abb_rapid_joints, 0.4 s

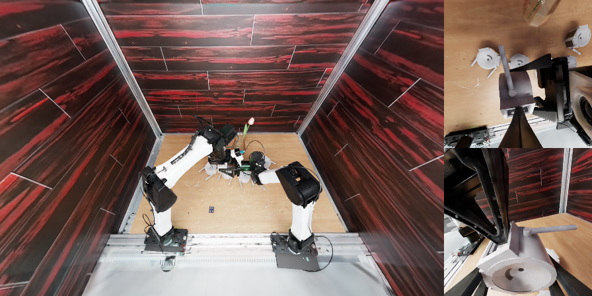R joints 28 118 54 67 -64 15, 324 45 166, -4 100 0, 97 4 -23, 72. L joints -40 110 114 -81 -1 -38, 313 48 215, 19 -13 -97, -5 -99 12, 0. Camera -58 26 795, 63 4 -78, 5 -100 -1
T_ROB_R: MoveAbsJ [28.2,117.7,53.7,66.7,-63.7,15.5], vmax, fine, tool0;
T_ROB_R: g_MoveTo 71.7;
T_ROB_L: MoveAbsJ [-40.0,109.8,113.9,-80.8,-0.6,-37.7], vmax, fine, tool0;
T_ROB_L: g_MoveTo 0.0;

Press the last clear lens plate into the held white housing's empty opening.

T_ROB_R: MoveAbsJ [28.0,118.1,53.4,65.0,-61.3,16.6], vmax, fine, tool0;
T_ROB_R: g_MoveTo 30.8;
T_ROB_L: MoveAbsJ [-46.5,106.5,112.3,-81.1,-14.5,-42.8], vmax, fine, tool0;
